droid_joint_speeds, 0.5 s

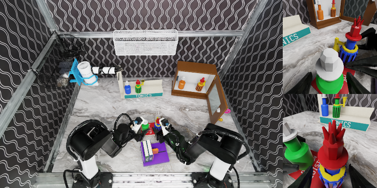R joints 51 103 18 66 20 7, 282 -46 64, 82 48 -31, 51 -86 -1, 64. L joints -39 102 17 68 12 3, 281 40 70, 61 -73 -30, -77 -64 0, 64. Camera -122 51 888, 62 1 -78, 0 -100 -1

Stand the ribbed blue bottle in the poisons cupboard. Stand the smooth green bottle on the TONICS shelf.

[0.00, 0.00, 0.00, 0.00, 0.00, 0.00, 0.31, 0.01, 0.01, 0.00, 0.01, 0.01, 0.00, 0.31]
